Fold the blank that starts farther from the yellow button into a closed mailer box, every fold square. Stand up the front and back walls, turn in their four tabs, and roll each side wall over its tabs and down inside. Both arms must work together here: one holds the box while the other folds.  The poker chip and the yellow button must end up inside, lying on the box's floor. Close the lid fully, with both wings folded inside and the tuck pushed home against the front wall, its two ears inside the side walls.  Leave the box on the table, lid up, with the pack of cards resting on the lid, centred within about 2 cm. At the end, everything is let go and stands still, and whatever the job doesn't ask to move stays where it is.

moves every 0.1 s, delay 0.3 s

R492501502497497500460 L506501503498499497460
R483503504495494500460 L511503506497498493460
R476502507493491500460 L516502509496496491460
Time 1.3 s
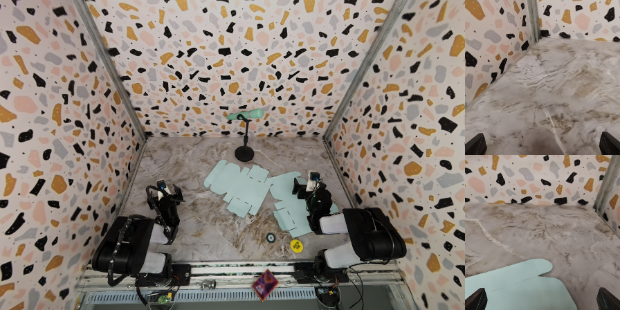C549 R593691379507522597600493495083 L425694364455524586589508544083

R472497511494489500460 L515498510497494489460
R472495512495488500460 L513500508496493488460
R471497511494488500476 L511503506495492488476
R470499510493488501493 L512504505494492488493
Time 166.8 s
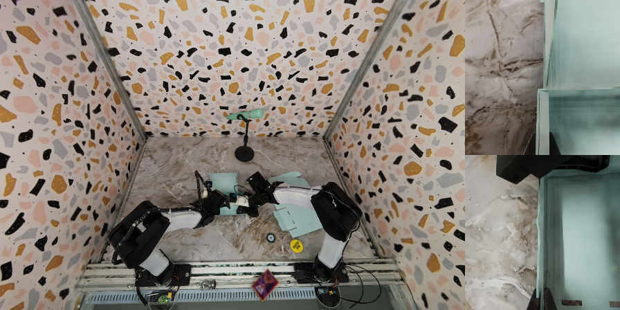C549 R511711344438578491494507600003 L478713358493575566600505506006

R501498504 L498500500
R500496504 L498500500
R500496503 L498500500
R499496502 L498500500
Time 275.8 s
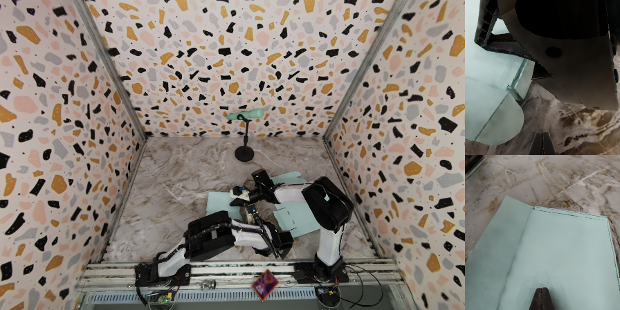C549 R503705350414548487484498599000 L522711335473563573595503532000

L502498501
L502498501
L502498501
L502498501
L502498501
L501498501
L502498501
L502498501
L502498501
L502498501
L502498501
L495498501
L490499501501501499500
L486499500
L489496500
L493495501
L493496501
L491497501
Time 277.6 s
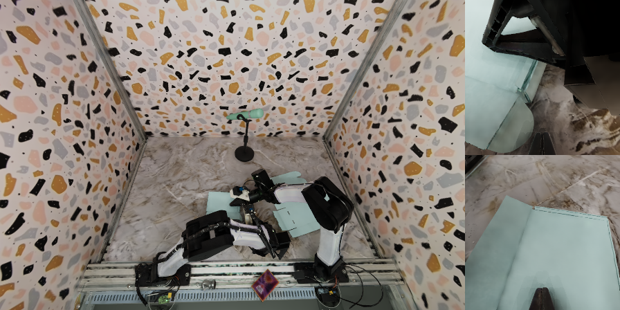C549 R503705350414548487484498599000 L519712335473562573595504532000

L491496500
L492495500
L493495500
L494496501
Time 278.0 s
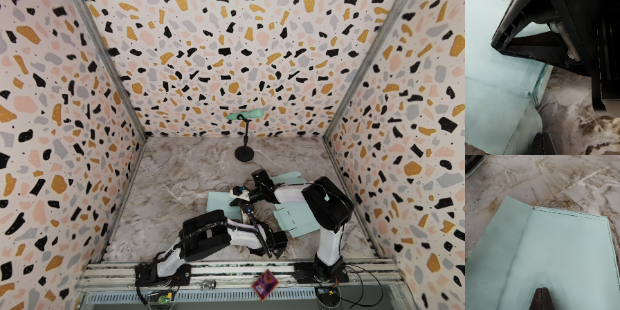C549 R503705350414548487484498599000 L517712335473562573595503532000

L496497501
L497497500
L498496500
L498496499
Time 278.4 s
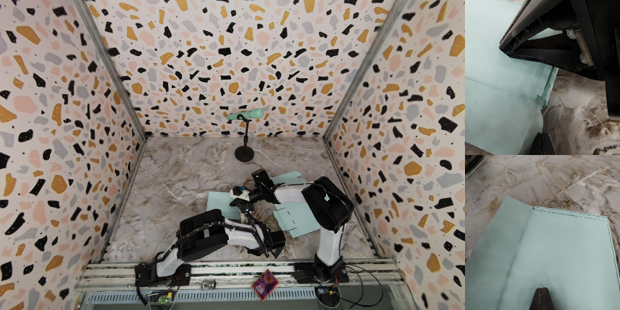C549 R503705350414548487484498599000 L516711335474563573595503532000

L498496499
L499497500
L499498500
hold
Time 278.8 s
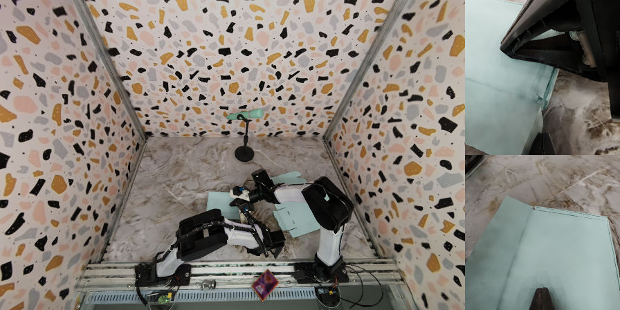C549 R503705350414548487484498599000 L515711335474563573595502532000

hold
hold
hold
hold
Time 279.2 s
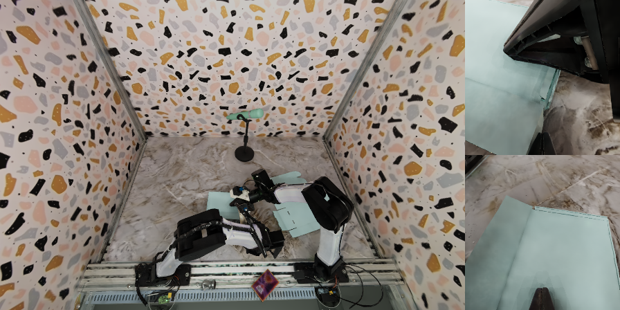C549 R503705350414548487484498599000 L515711335474563574595502531000

hold
L499499500
L498499500
L498500500
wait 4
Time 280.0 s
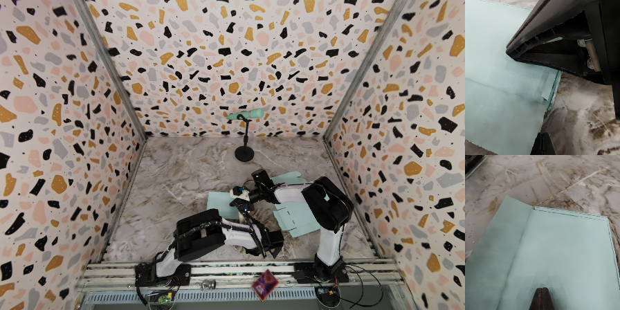C549 R503705350414548487484498599000 L515711335475562574595502531000

hold
L499500500
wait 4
L503500500
L506500500
L506500500
L508499499
L509500497
L510501496
L510503494
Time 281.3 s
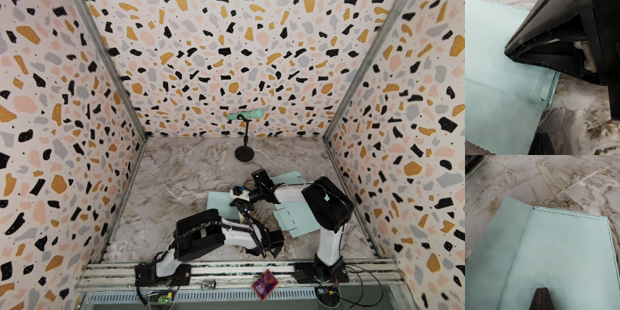C549 R503705350414548487484498599000 L516710335475562574595501531000

L507506494499500503500
L504509494499500504500
L501511495499500504500
L500510496499500504500
